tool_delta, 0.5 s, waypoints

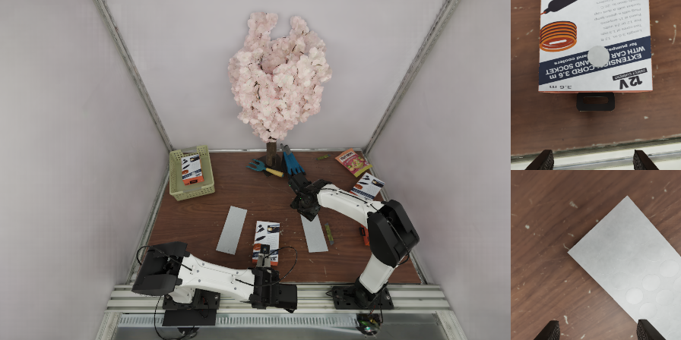R 191 813 437, 5 97 25, 77 12 -63, 59. L 12 808 186, 6 86 50, 99 0 -13, 59. Camera 887, -2 77 64, 100 2 0

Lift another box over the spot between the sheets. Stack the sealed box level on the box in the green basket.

R583532502502516501501 L504502508502506499501
